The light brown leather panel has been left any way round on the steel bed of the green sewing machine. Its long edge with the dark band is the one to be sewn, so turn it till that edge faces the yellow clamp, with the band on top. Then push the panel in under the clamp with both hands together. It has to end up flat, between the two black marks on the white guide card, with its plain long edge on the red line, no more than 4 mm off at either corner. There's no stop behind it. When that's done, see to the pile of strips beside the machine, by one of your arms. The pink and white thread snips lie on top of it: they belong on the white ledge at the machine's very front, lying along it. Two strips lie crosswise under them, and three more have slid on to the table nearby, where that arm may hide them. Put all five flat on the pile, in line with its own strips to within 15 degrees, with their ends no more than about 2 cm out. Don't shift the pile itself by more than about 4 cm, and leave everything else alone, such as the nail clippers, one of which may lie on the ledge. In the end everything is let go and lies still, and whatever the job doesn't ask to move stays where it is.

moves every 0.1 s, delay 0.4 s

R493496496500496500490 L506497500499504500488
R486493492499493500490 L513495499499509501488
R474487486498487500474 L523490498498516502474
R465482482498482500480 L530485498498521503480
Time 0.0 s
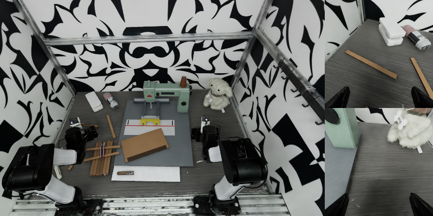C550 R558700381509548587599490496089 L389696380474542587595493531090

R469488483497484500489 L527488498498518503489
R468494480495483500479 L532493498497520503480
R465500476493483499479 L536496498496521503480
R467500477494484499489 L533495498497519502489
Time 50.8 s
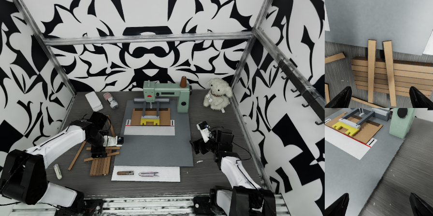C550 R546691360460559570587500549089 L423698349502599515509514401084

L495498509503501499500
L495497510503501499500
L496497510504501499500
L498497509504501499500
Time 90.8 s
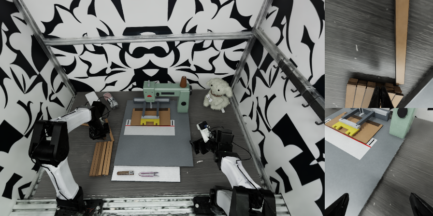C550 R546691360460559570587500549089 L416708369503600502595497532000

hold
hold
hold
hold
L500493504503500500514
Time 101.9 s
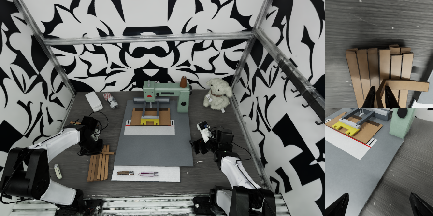C550 R546691360460559570587500549089 L413707347502600508599497510012

L500510482493503501500
L500510482493503501500
L499510482493503501500
L500510482493503501500
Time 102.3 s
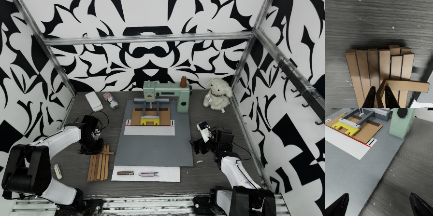C550 R546691360460559570587500549089 L413707347502600505599498510012

L500510482493503502500
L500510482493503502500
L500510482493503502500
L500510482493503502500
L500510482493503502500
L500510482493503502500
L500506486494502501514
L500503491496501501500
L500499497499501500500
L501494504503500499493
L501491507505500499500
L500488510506500499504
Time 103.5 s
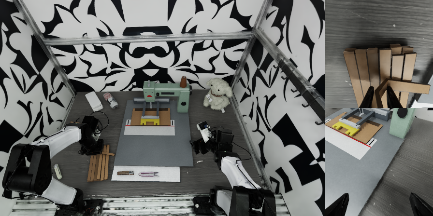C550 R546691360460559570587500549089 L413708346501600503600498510021

L499488510506501499515
L498488510506501499512
L498488510506501499512
L498488509506501499508
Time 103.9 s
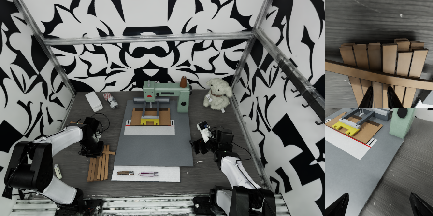C550 R546691360460559570587500549089 L413710344501600499600499510019

L498488509506501499512
L497488509506501499509
L497488509506501499513
L497488509506501500508
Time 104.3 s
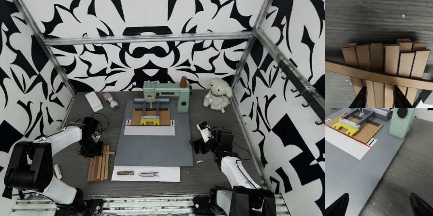C550 R546691360460559570587500549089 L412710344501600499599499510038

L497488508506501500512
L497488508506501500509
L496488508506501500513
L496488508506501500508
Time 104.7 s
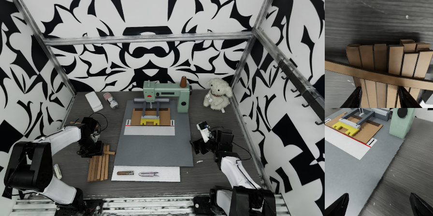C550 R546691360460559570587500549089 L411710344501600499599499510054

L496488508506501500512
L497488508506502500509
L497488507506502500513
L496488507506501500508
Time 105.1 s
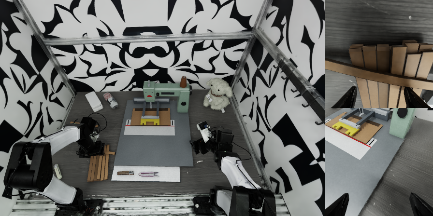C550 R546691360460559570587500549089 L410710344501600499599499511070

L497488507506501500500
L498488508507501500500
L500488508507501500500
L500487509507501500500
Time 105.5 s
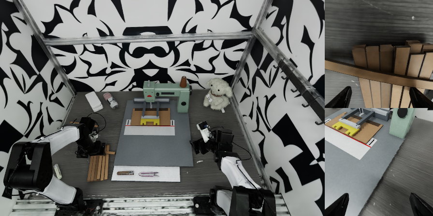C550 R546691360460559570587500549089 L409710344501600499599499510086

L500486511507501500500
L500486511508501500500
L500487511507501500500
L500489510506501500500
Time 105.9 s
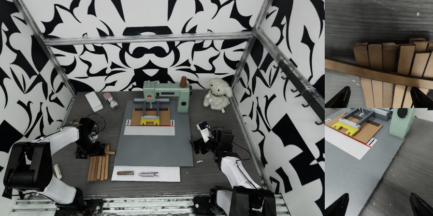C550 R546691360460559570587500549089 L409710343501600498599499510088

L500494507504501500500
L500497506
L500497505
L500498505
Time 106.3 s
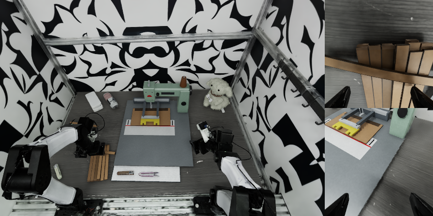C550 R546691360460559570587500549089 L409708344502600502600498510088

L500498503
hold
hold
hold
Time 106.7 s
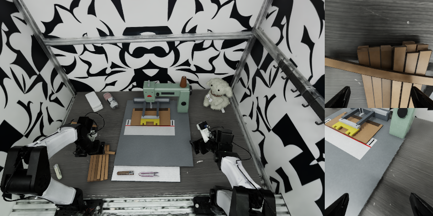C550 R546691360460559570587500549089 L409707345502600504600498509088

hold
hold
L502495503500495500495
L505490506500491500495
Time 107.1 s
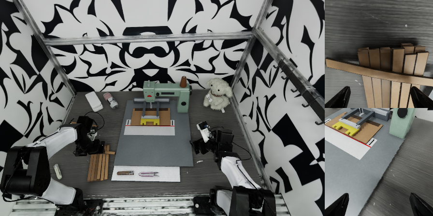C550 R546691360460559570587500549089 L409707346502600505600498509088

L507485509500488500492
L509485507499486500492
L507492500497480499492
L504499494495474498492
L501504491494461497492
L500505492495451496492
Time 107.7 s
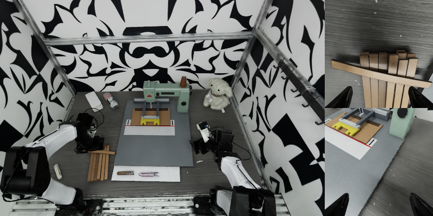C550 R546691360460559570587500549089 L410703350502600509599497515079

L501504493495442496492
L501504494496438495492
L501504494496436495492
L501504494496435495492
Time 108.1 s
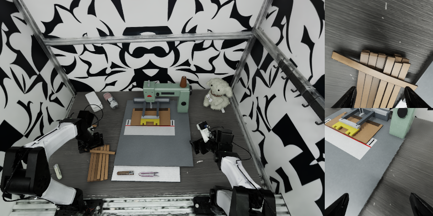C550 R546691360460559570587500549089 L411701351502600509592494540067

L501504494496444496492
L501504494496452497492
L501509494496468498492
L501513494495480499495
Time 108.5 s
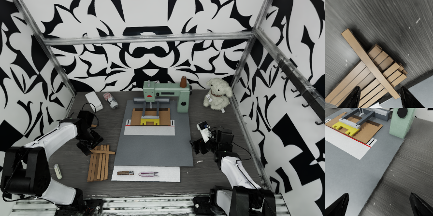C550 R546691360460559570587500549089 L411701351502600509562491578057

L501518494495490500500
L501522492494494501500
L500525491493496501500
L500524489492498501500
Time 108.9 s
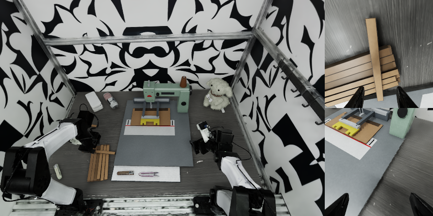C550 R546691360460559570587500549089 L411700351502600510516490598045

L500520489493498501500
L500519489493498501500
L500519488492498501500
L500521488491499501500
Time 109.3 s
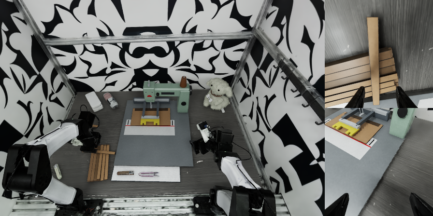C550 R546691360460559570587500549089 L411703352502600509511490599044

L500522487490499501500
L500518488491499501500
L500515488493499501500
L500512489494499501495
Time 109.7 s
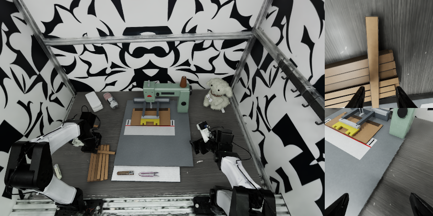C550 R546691360460559570587500549089 L411706353502600508510492599044

L500511490494499501495
L500511489494499501492
L500511489494499501492
L500509489495499501492
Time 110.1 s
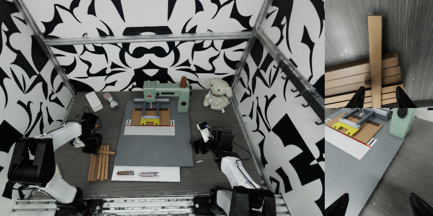C550 R546691360460559570587500549089 L411708352501600505510495599043

L500507491496499501492
L500504494497499501492
L499502496498500501492
L499502496498500501492
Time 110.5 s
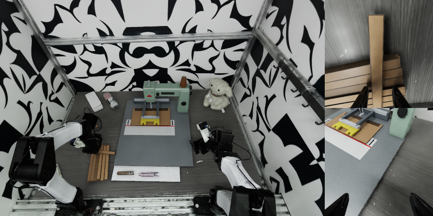C550 R546691360460559570587500549089 L411709352501600503510497599033

L499502495497500501492
L499502494497500501492
L499502493497500500493
L499502493497500500493
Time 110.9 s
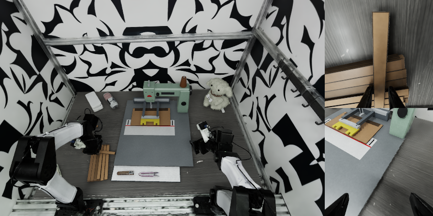C550 R546691360460559570587500549089 L411710351501600502509498600021

L499502493497500500495
L499502493497500500495
L499502494497500500506
L499502494497500500500
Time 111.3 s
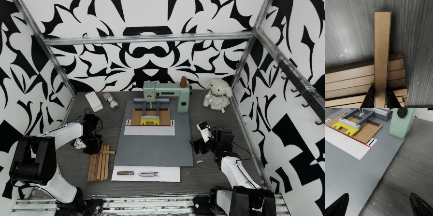C550 R546691360460559570587500549089 L411710351501600503509497600015

L499502494
L499502494
L499502494
L499502494
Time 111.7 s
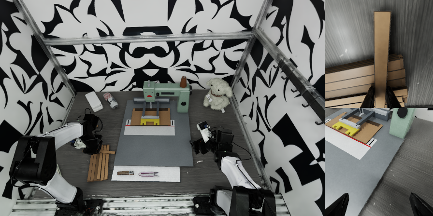C550 R546691360460559570587500549089 L411710351501600503509497600015

L499502494
L499502494
L499502494
L499502494
L499502494
L499502494
L499502494
L500497494500500500500
L500492495502500500500
L499485495505500500500
L499478496508500500500
L500471505514500499500
L501464517520500499500
L501469522519511499500
L501477522516521501500
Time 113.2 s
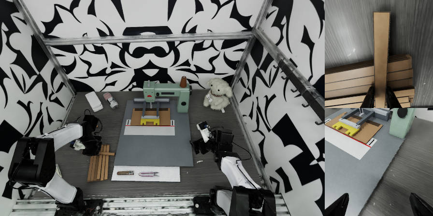C550 R546691360460559570587500549089 L411710347501600499509501600015

L501485521513540503500
L501487521512554505500
L501487521512565506500
L501486522513570507500
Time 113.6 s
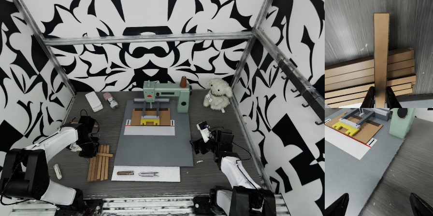C550 R546691360460559570587500549089 L411705345501600505510495599015

L501486522513563506500
L501486523513554505500
L501486516513541503500
L501487509514530502500
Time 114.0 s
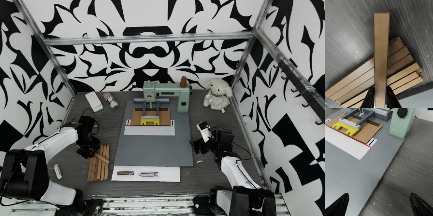C550 R546691360460559570587500549089 L411704344501600504557496582015

L501486501515524501500
L502485499516522501500
L503485500516522501500
L503487501516521501500
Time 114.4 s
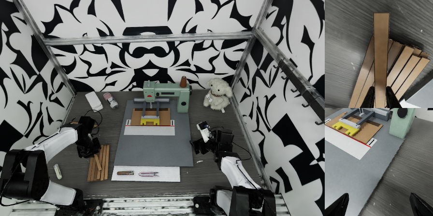C550 R546691360460559570587500549089 L411705343501600503588497548015

L503488508515516500500
L503493514510511500500
L503497520506508500500
L503498521506506499500
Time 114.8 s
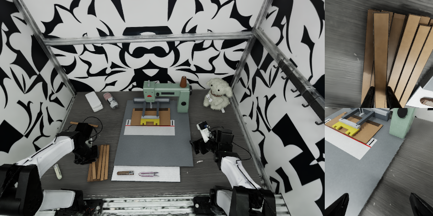C550 R546691360460559570587500549089 L411705334501600505597498526015

L504498524506504499500
L504495528508503499500
L504496529508502499500
L504496531509502499500
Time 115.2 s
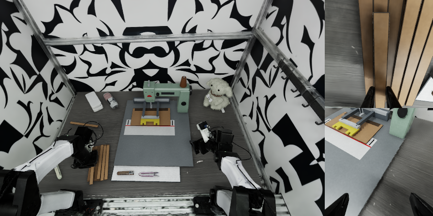C550 R546691360460559570587500549089 L410707329500600500599500516015

L504495532509502498500
L504496532509502498500
L504495532511502498500
L504495532513501498500
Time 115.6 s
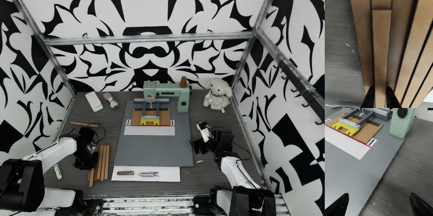C550 R546691360460559570587500549089 L410710327500600492599502515015

L505496532514501498500
L504496532514501498500
L504496532514501498500
L504496532514501498500
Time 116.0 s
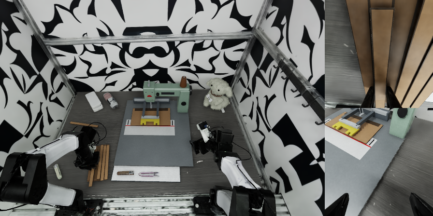C550 R546691360460559570587500549089 L410710327499599487599503514015

L504496532514501498500
L504496530513501498500
L504496530513501498500
L504496524510501498500
L502497509504501499500
L501499499
L501499496
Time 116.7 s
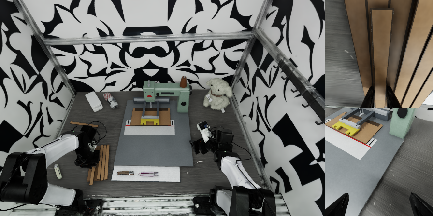C550 R546691360460559570587500549089 L411710331499600492599502514015

L501499495
L500499496
L500499496
L500499496
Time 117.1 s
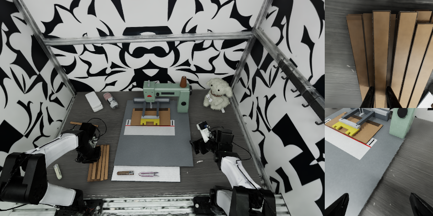C550 R546691360460559570587500549089 L411710336500600500599500513015

L500499497
L500499498
hold
hold
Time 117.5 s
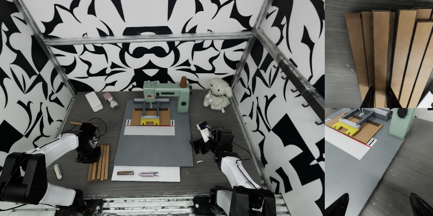C550 R546691360460559570587500549089 L411710336500600499599500513015

hold
hold
hold
hold
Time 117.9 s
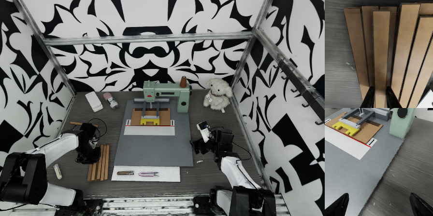C550 R546691360460559570587500549089 L411709335500600498599500513015

hold
L500500500501499500514
L500500500501499500512
L500501500500500500508
hold
L500502499
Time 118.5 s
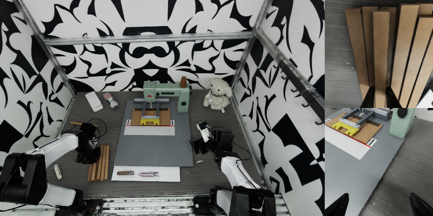C550 R546691360460559570587500549089 L411709335500600498599500513017

L500502499
L500496500504499499500
L500489500508499499500
L496480507514495498500
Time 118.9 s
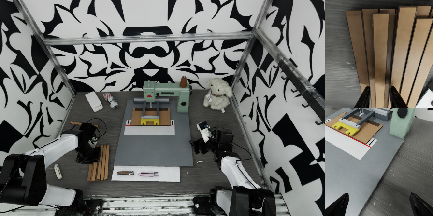C550 R546691360460559570587500549089 L411709335500600499599500513027

L492474514518491498500
L485479524514485498500
L480485530510481498500
L477492538505477497500
L477494546504476497500
L482497538503481497500
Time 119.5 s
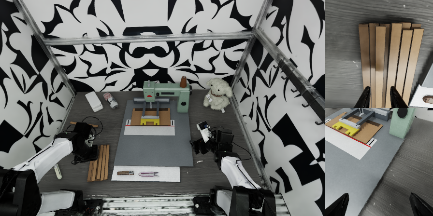C550 R546691360460559570587500549089 L410702338501599513599496517027

L482498537502481498507
L480498537501479497507
L482498533501482498500
L480500533500480498500
